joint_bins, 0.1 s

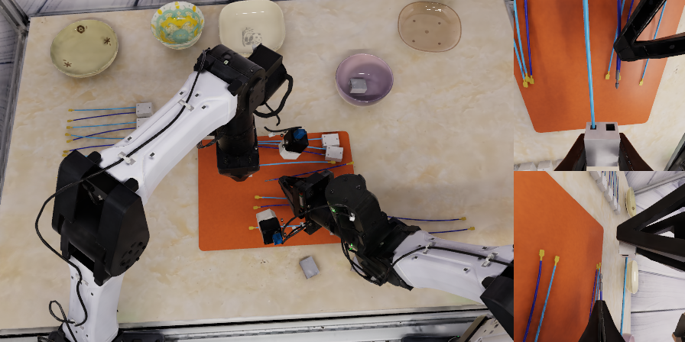R joints 45 93 29 35 -2 -73, 290 -9 84, 62 64 -45, 51 11 85, 1. L joints -34 124 110 -85 4 49, 308 74 104, -14 1 -99, -98 -11 14, 24. Camera 6 12 853, 37 4 -93, 1 -100 -4

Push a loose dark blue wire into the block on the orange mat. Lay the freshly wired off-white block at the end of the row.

128 128 129 126 128 128 0 128 128 128 128 128 128 0
